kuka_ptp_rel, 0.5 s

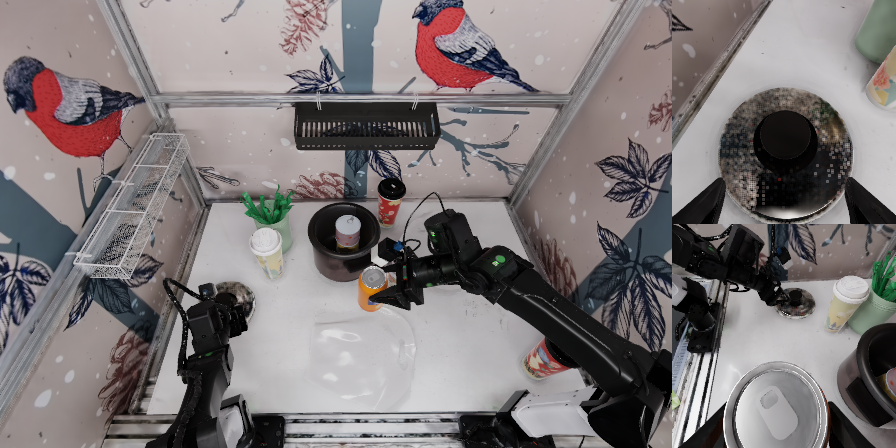R joints 37 80 78 -42 -38 -30, 232 1 301, 8 84 -54, 100 -10 -1, 63. L joints 20 56 12 5 2 1, 268 390 79, 75 23 -62, 30 -95 0, 81. Camera -105 87 908, 63 0 -77, 0 -100 0

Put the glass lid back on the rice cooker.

R: PTP_REL {A1 0.08, A2 0.00, A3 -0.01, A4 0.31, A5 -0.33, A6 0.01}
R: GRIP(21.9)
L: PTP_REL {A1 -0.20, A2 19.79, A3 2.50, A4 17.48, A5 -0.38, A6 0.08}
L: GRIP(80.0)
